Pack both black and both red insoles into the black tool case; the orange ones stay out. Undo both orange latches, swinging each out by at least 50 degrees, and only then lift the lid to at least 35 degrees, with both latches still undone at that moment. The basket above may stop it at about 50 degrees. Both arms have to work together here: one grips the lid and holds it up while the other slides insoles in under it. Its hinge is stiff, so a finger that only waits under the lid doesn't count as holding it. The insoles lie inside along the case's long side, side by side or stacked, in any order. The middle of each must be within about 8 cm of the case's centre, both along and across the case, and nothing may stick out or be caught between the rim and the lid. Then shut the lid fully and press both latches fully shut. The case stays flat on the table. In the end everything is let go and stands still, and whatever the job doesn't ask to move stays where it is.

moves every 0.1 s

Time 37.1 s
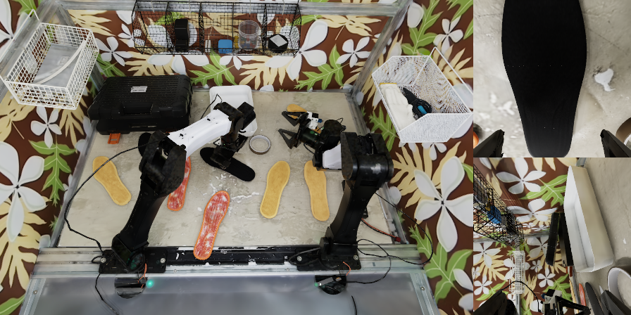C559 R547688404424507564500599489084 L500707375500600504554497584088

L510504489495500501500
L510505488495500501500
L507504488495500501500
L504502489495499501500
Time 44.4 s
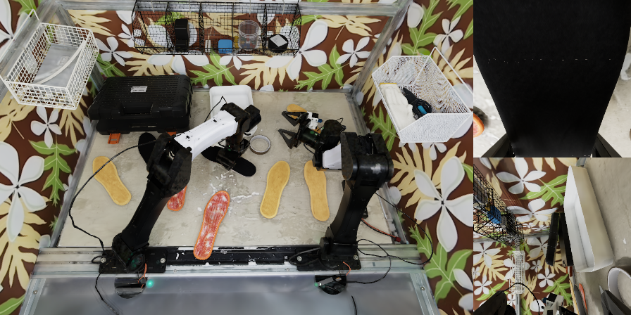C559 R547688404424507564500599489084 L502707371498600497553503584067

L500490502
L500493501
L500497501
hold
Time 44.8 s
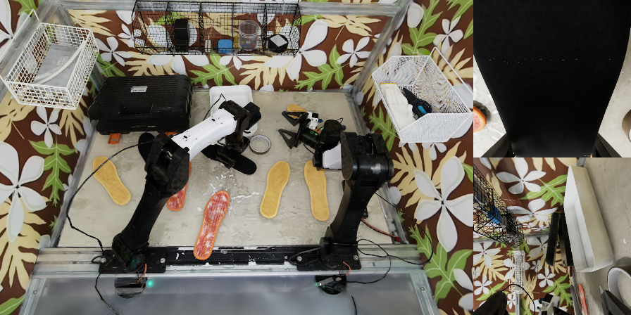C559 R547688404424507564500599489084 L502704371499600499553501585067

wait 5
L500502500
L500502499
L500503499
L495501500502499500500
L491499502503498500500
R492500501 L479494504507496498500
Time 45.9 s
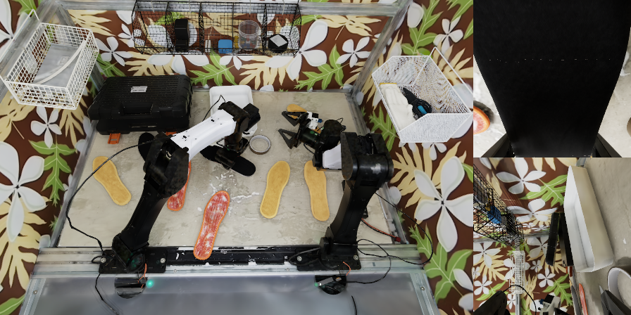C559 R547688404424507564500599489084 L501705370499600499554502584067

R484499501500500501500 L472488509511494497500
R475499501 L462483515515492496500
R467498502499501502500 L460481522518491495500
R471499502 L466486521516492495500
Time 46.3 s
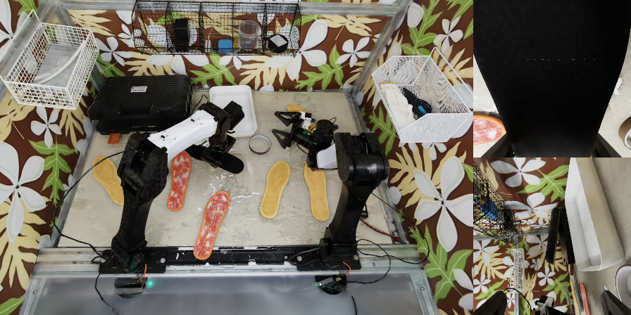C559 R539688403423507563499599489084 L489699370502600508547492588067

R468499504499503502500 L467489520516492496500
R465499506499504502500 L466492520516492496500
R464499506500504502500 L465493518516493497500
R461498507500504503500 L465492519517492497500
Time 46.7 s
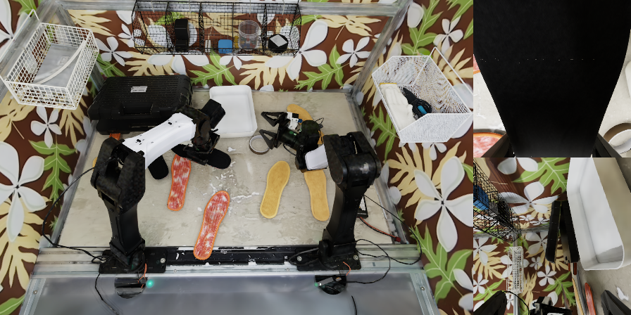C559 R527687402422506563499599488084 L477696372504598520540480590067

R462499509500505503500 L467493521518492496500
R460500510499505503500 L467495520518492496500
R458500510499505503500 L464496520519491496500
R459501510499505503500 L463495521520491496500
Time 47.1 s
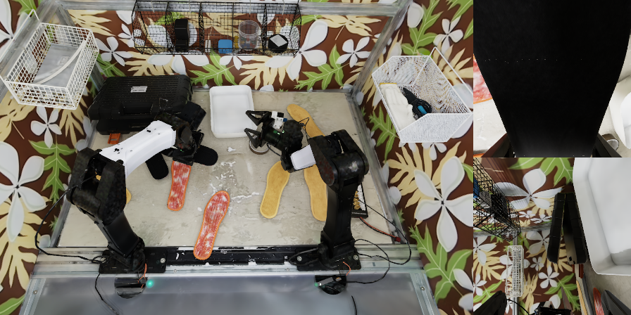C559 R513686403423504563497599489084 L465695374505594532531468590067

R459503509498505502500 L463494522520491496500
R459504509497505502500 L462493523521491496500
R458505508497505502500 L461492524521491496500
R458507508496505502500 L460493523521491496500
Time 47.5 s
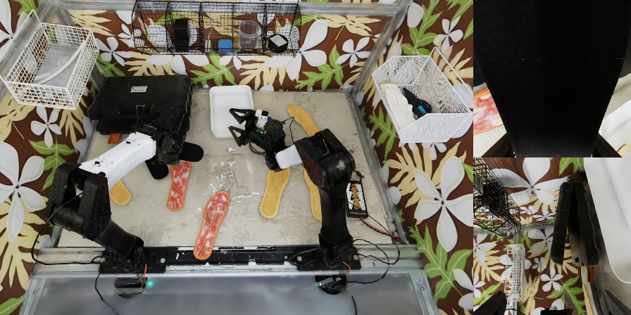C559 R498684404423501564494599491084 L452695376504588546520454586067

R458509508495505501500 L460491523521492496500
R458511508495505501500 L461491523521492496500
R458510508495505501500 L462490523521493496500
R458511508495505501500 L465489522521494496500
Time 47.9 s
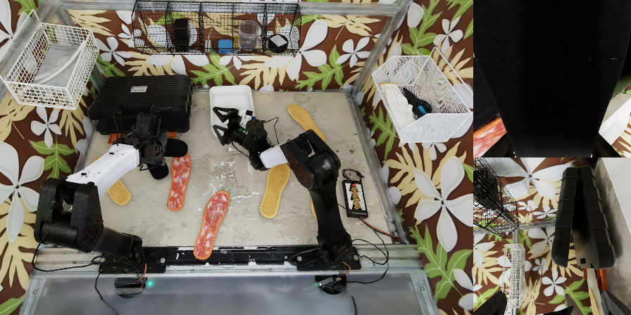C559 R483683405424500565492599490084 L437695380500581559509441580067

R458512507495505501500 L468489521520495496500
R461512507495505501500 L472488520519495496500
R475513506495505500500 L483488517516498497500
R481515509495504499500 L487488516514499498500
